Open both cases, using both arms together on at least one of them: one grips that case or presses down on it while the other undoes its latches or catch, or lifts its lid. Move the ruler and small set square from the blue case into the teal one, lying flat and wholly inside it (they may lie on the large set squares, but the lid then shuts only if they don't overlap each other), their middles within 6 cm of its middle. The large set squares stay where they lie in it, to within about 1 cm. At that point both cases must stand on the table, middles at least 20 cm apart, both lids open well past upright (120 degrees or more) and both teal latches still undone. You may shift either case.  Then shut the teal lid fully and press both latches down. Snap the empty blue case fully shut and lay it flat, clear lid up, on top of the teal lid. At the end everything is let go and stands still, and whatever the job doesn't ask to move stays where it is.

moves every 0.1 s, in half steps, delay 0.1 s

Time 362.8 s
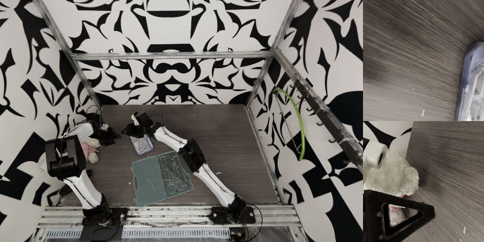C552 R415698382415551514553580528042 L398711379531590530577457548045

R584516527496482488500 L526496492505502498462
R583506524497484490500 L551496482510504495462
R576500520496486492500 L564494473511504493480
R578502520498488495500 L565494478511502493500
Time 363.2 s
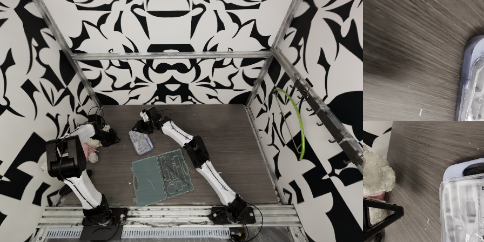C552 R428701389418556510556578529041 L402713377533590529577457546005

R581502524499490497500 L555496494515500494500
R577504522498492499500 L547506497512498496500
R559512512499492502500 L540532501505498498500
R537512504502492505500 L533548509500496500500
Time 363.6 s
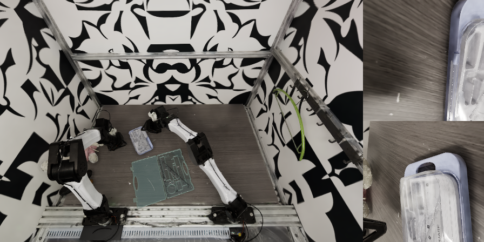C552 R439709395420560507559576526041 L411715373536588530577454543005

R516492497506492506500 L518538515
R494498485506490506500 L511528517499494502500
R482508479505490504500 L506506519503494503500
R478532471501490503500 L506492525508494503500
